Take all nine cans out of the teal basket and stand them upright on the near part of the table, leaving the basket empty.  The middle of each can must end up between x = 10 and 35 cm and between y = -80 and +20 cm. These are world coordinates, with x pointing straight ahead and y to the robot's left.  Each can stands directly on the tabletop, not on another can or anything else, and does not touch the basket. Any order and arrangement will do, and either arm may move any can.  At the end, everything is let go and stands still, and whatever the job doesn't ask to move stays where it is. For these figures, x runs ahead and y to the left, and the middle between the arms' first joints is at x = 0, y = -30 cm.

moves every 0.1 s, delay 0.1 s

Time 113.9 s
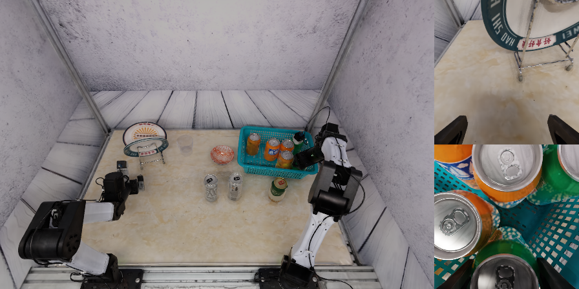C548 R595696398483592537591500541066 L403705386489549586599506509089

R500409504507504499490
R498414497506508500490
R495425487503511501490
R493444475500513502490
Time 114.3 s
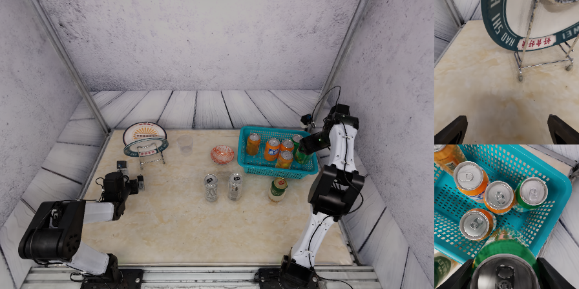C548 R596671400487590542593496537066 L403705386489549586599506509089

R492453467500513502490
R492463460502514501490
R492464456506515499490
R494471456508515498490
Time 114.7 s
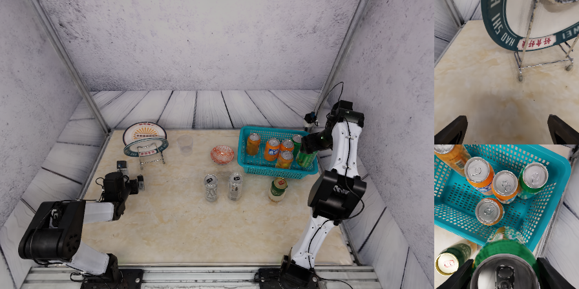C548 R593666389488592536597502526066 L403705386489549586599506509089

R498476464511516496490
R502486473512515496490
R505494478512516495490
R508501484512516495490
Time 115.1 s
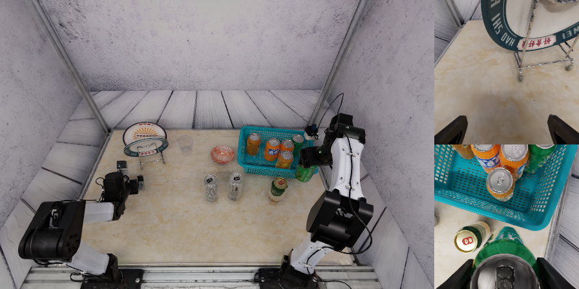C548 R588667373492593535599503513066 L403705386489549586599506509089

R509505489513516495490
R510508497513515495490
R512510503514514494490
R513512510514513494490
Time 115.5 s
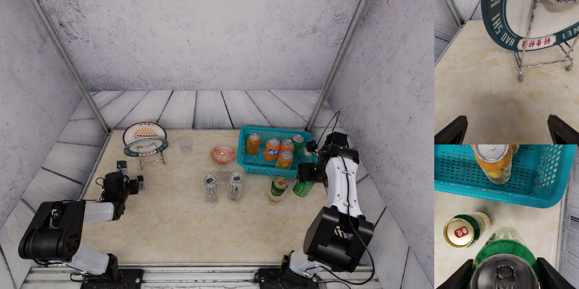C548 R586678363497594534600503499066 L403705386489549586599506509089

R513513515514512494490
R513510519514509494490
R513505521514506494490
R513498522514504494490
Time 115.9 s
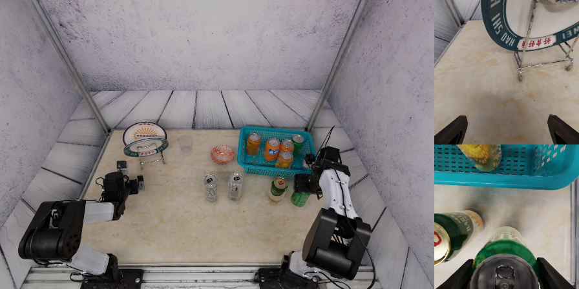C548 R587692360501594533599502489066 L403705386489549586599506509089

R512494521513503494490
R511493519511502495490
R510493517509501496490
R509492516508501496490
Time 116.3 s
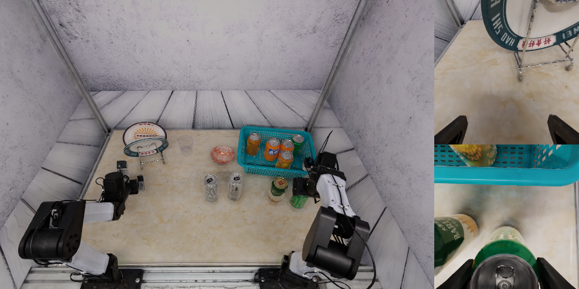C548 R588697361503594535599501487066 L403705386489549586599506509089

R508492515507501496490
R508493514507501497490
R507496512506501497490
R507499510505501498490
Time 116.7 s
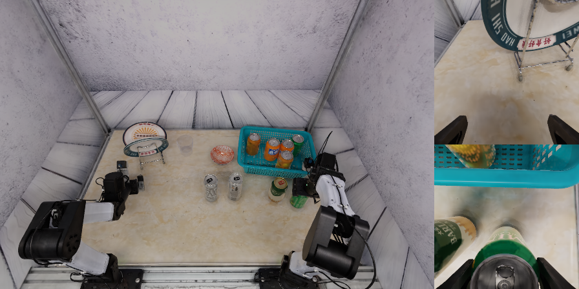C548 R588698361504593536599501487066 L403705386489549586599506509089

R506501509503501498490
R505500507503501498490
R505500506
R505500506
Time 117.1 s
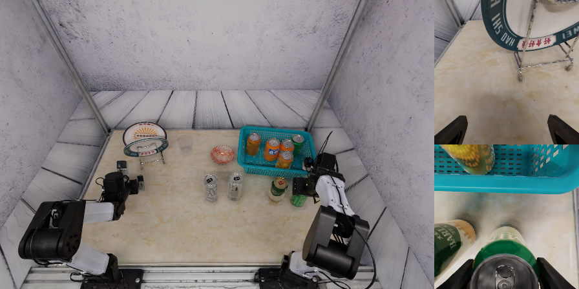C548 R588698363505592538599500487066 L403705386489549586599506509089

R505500505
R505500505
R504500504
R504500504
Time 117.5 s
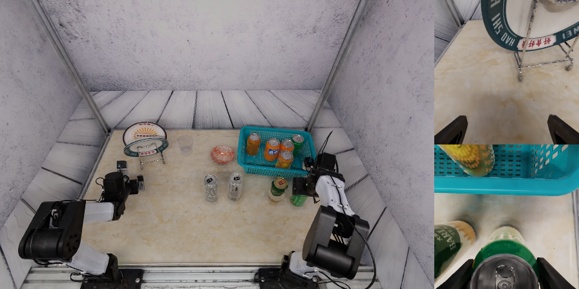C548 R589698363505592539599500487066 L403705386489549586599506509089

R503500504
R503500503
R502500502
R502500501
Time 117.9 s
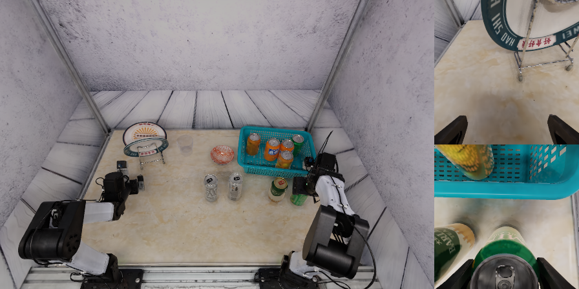C548 R589698364505591540599500487066 L403705386489549586599506509089

hold
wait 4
R501500501499500500518
R501500501499500500518
R501499501499500500516
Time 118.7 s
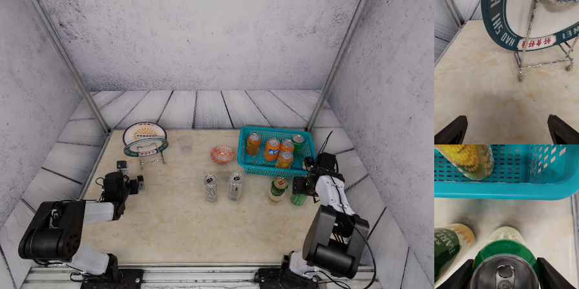C548 R589698364505591540599500487066 L403705386489549586599506509089

R500494500
R499479498
R498468495
R495452498
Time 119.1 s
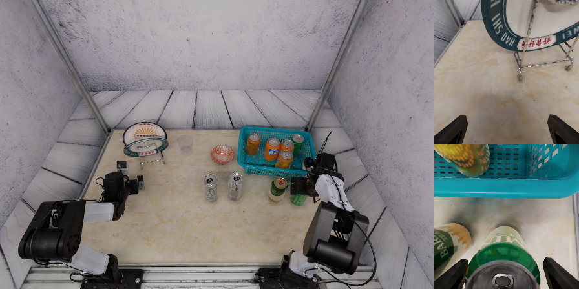C548 R590698364506592538599499486082 L403705386489549586599506509089

R491444501
R488453510500500501500
R484467515498501502500
R483485521495502502500
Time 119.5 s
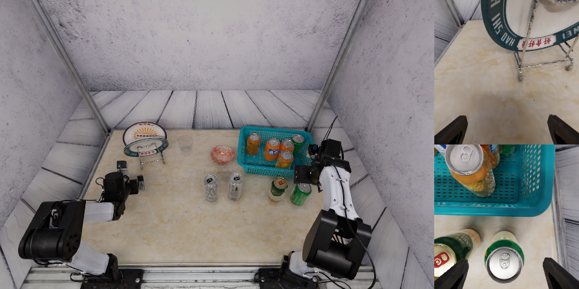C548 R589681369508590544599498487082 L403705386489549586599506509089

R485498526494504503500
R487504530495504502500
R489504532497505502500
R490503535498505501500
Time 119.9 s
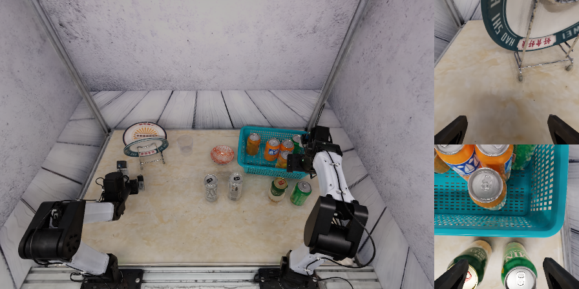C548 R585680378506591541599499487082 L403705386489549586599506509089

R491502535499504501500
R494502524499504501500
R495503519499503501500
R496502517499503500500
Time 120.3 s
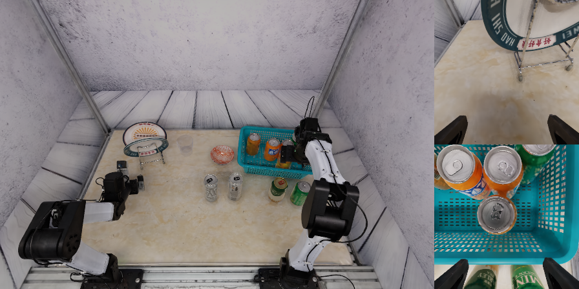C548 R582682390507592540599499485082 L403705386489549586599506509089

R495502519
R495503517
R496504512
R498504509
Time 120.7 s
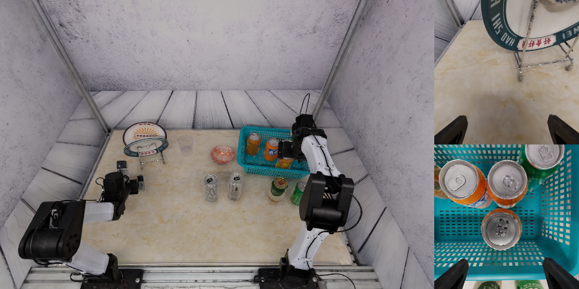C548 R581683396507592540599499484082 L403705386489549586599506509089

R498504507
R498504508
R498503510
R497503511
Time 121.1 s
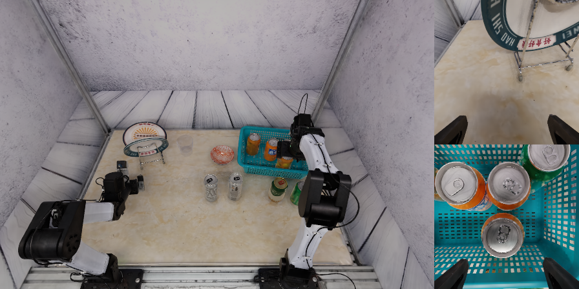C548 R580685398508592538599499483082 L403705386489549586599506509089

R498501509
R498500506
R499498504
R499498504
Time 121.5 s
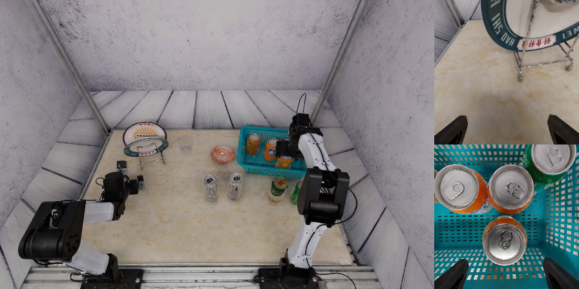C548 R580686399508592538599499483082 L403705386489549586599506509089

R499498504
R499498503
R499499503
hold
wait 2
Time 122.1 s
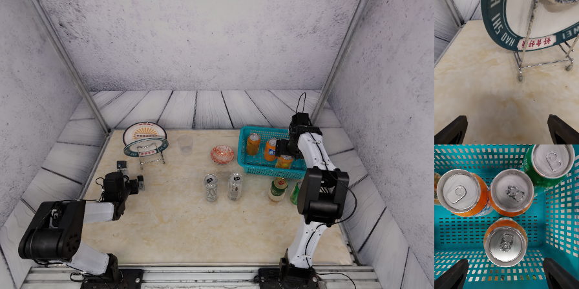C548 R580686400508592539598499483082 L403705386489549586599506509089

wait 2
R500508503
R501516505
R501517505
R500521503
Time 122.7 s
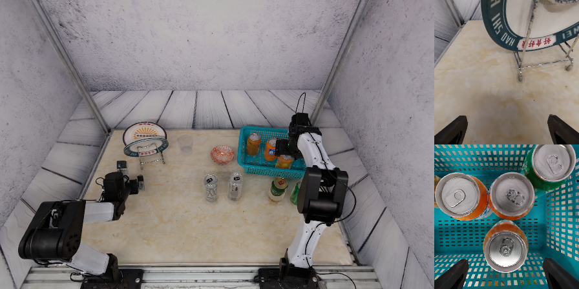C548 R580687402508591540598499482082 L403705386489549586599506509089

R500522500
R500522500
R500520499
R500516499
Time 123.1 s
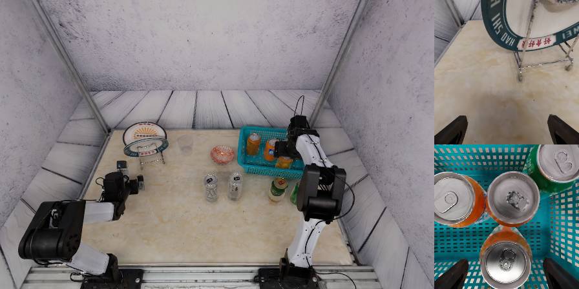C548 R580691403508591540598499482082 L403705386489549586599506509089

R500514498
R500515498
R500517497
R500519496
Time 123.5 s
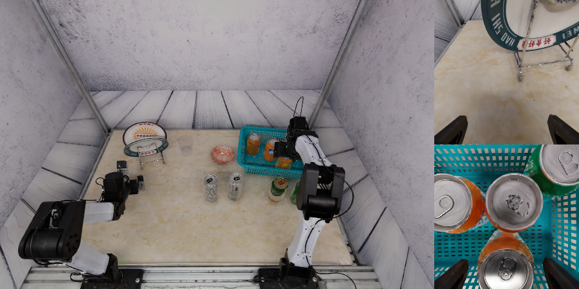C548 R580693405508591541598499482082 L403705386489549586599506509089

R500517496
R500513496
R500510495
R499509494
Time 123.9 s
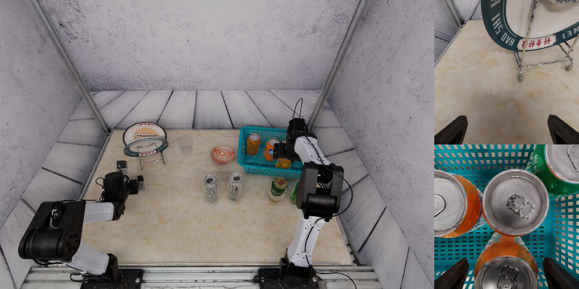C548 R580695405508591541598499482082 L403705386489549586599506509089

R499509494
R499509494
R499507495
R500504497
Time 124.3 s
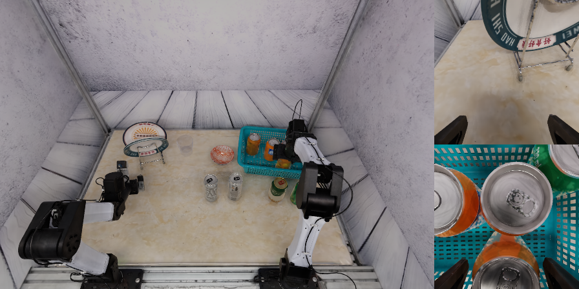C548 R580697404508592540598499482082 L403705386489549586599506509089

R500502498
hold
hold
hold
